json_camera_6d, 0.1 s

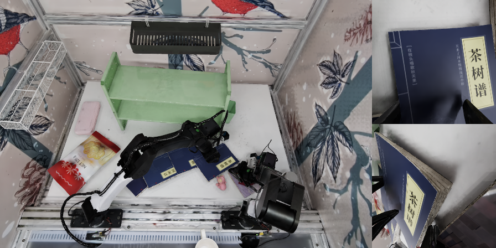R 210 218 1013, -59 2 81, 53 76 37, 0. L 128 146 1043, 43 49 76, 40 65 -65, 74. Camera 978, 2 -55 -84
{"right": {"position": [0.210, 0.218, 1.013], "rotation": [0.613, -0.646, 0.456, 0.531, 0.763, 0.369], "gripper": 0.000}, "left": {"position": [0.128, 0.146, 1.043], "rotation": [0.810, -0.580, -0.088, 0.397, 0.653, -0.645], "gripper": 0.074}}

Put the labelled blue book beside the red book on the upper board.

{"right": {"position": [0.213, 0.221, 1.016], "rotation": [0.619, -0.641, 0.454, 0.540, 0.767, 0.347], "gripper": 0.000}, "left": {"position": [0.137, 0.140, 1.034], "rotation": [0.798, -0.587, -0.136, 0.373, 0.658, -0.654], "gripper": 0.075}}
